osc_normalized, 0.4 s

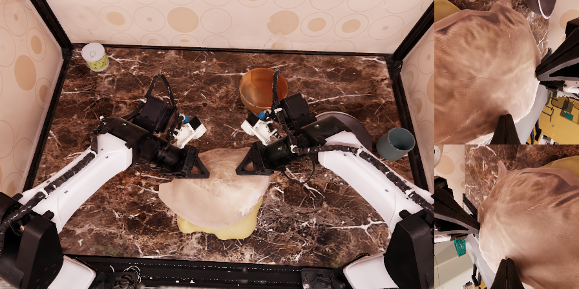R 255 -56 161, -11 74 -66, 21 -64 -74, 3. L 248 35 158, -16 -74 -66, -25 -61 75, 2. Camera -2 8 866, 42 -1 -91, -1 -100 0

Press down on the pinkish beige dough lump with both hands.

[-0.007, -0.041, -0.072, -0.070, 0.023, -0.022, 0.96, -0.017, 0.021, -0.016, 0.028, 0.010, -0.005, 0.95]
